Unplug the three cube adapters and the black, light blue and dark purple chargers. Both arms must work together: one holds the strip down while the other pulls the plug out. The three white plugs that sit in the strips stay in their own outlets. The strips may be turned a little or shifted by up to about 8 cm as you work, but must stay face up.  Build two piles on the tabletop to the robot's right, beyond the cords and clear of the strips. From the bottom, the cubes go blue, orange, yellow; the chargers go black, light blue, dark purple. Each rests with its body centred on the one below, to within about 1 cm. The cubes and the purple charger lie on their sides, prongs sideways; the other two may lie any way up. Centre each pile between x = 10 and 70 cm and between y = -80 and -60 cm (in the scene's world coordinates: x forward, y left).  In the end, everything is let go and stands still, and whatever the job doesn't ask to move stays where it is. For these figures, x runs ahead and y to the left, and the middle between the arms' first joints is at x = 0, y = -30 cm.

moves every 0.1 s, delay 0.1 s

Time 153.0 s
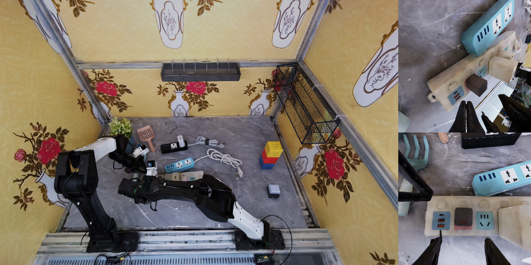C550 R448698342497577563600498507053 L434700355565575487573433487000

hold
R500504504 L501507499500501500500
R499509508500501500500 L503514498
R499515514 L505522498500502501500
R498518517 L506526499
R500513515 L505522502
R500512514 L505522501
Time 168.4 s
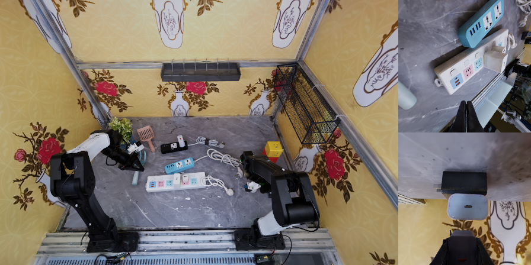C550 R589699337576565498501502600028 L430692354565575486573434486000

R499510505
R499509505
R500509503
R500509503
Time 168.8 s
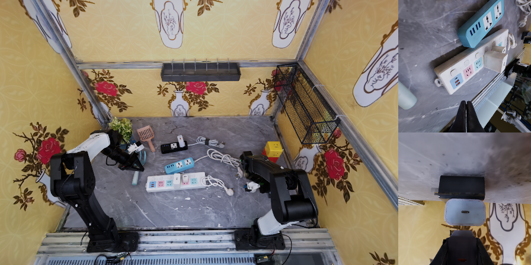C550 R589700338576565498501502600028 L430692354565575486573434486000

R500508502
R499507502
R499505502500500500529
R499505502500501500529
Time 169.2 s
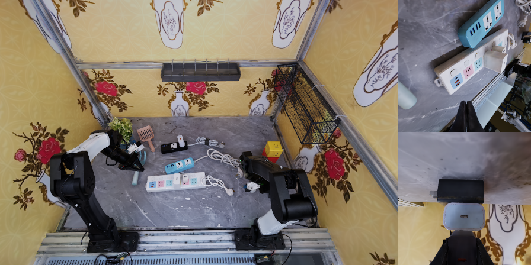C550 R589701338576565498501501600030 L430692354565575486573434486000

R500505502500501500524
R500504502
R499502503
R499502503
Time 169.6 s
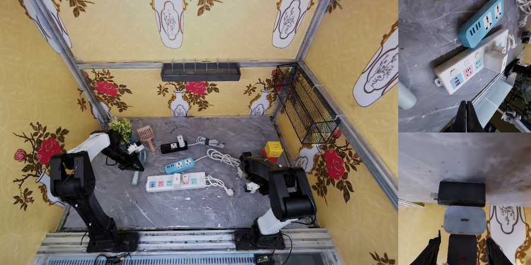C550 R589702338576565497501503600055 L430692354565575486573434486000

R499501502
hold
hold
hold
